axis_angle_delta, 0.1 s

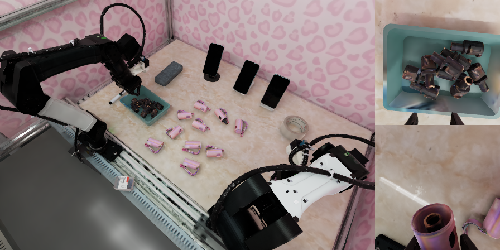R 177 -343 119, 20 30 -93, 35 -91 -22, 35. L 225 282 125, 24 -3 -97, -9 -100 1, 29. Camera -169 -224 733, 49 31 -81, 53 -84 0

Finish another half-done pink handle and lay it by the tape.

right position: 0.8 -2.5 -3.2; rotation: -0.59 0.19 -0.79 15.5; gripper: 0.0
left position: 0.0 0.0 0.0; gripper: 2.9
